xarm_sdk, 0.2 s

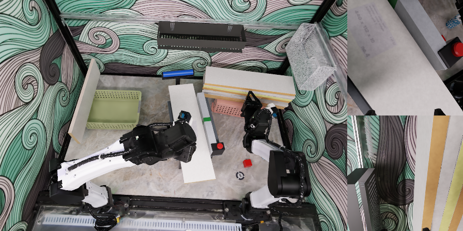R 463 -311 232, 100 -6 -1, -1 0 -100, 29. L 157 -20 331, 40 -47 -79, -41 -86 31, 49. Camera -122 28 1000, 51 0 -86, 4 -100 2
right.set_servo_cartesian([463.1, -310.5, 232.1, -90.5, 0.2, -93.7])
right.set_gripper_position(265)
left.set_servo_cartesian([157.3, -20.1, 330.9, 158.4, -32.3, -13.5])
left.set_gripper_position(447)

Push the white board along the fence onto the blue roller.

right.set_servo_cartesian([463.2, -310.4, 231.9, -90.5, 0.3, -93.7])
right.set_gripper_position(273)
left.set_servo_cartesian([126.7, -15.0, 298.8, 176.1, -29.1, -32.2])
left.set_gripper_position(451)
